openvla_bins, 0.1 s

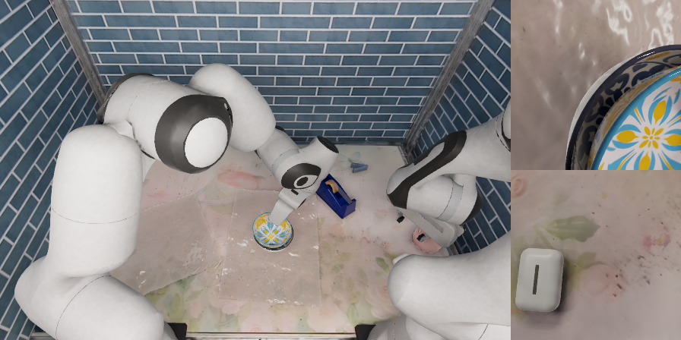R 450 168 863, -7 73 68, -51 -61 61, 62. L 79 141 921, -38 74 56, -48 36 -80, 3. Camera 863, 0 -66 -76

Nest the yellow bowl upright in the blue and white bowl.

128 128 128 128 128 128 202 128 128 127 128 128 128 91
